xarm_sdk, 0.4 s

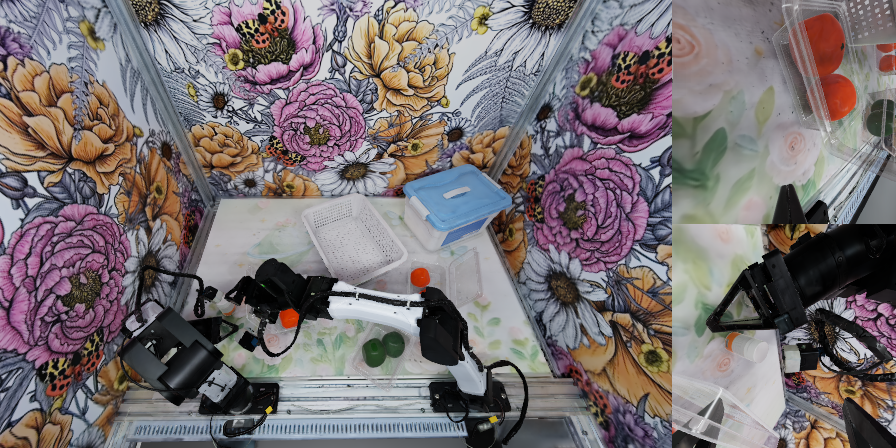R 179 291 200, 13 84 -53, 8 52 85, 84. L 157 338 84, 33 -66 -67, -18 -74 64, 0. Camera -133 58 886, 64 -1 -77, -1 -100 1
right.set_servo_cartesian([179.4, 290.7, 200.1, 121.7, 0.0, 171.3])
right.set_gripper_position(762)
left.set_servo_cartesian([157.3, 338.4, 83.5, 136.3, -21.4, 5.5])
left.set_gripper_position(0)

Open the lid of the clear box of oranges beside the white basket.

right.set_servo_cartesian([178.7, 283.8, 204.0, 121.3, -0.1, 171.5])
right.set_gripper_position(770)
left.set_servo_cartesian([163.1, 341.0, 94.9, 138.4, -21.4, 5.7])
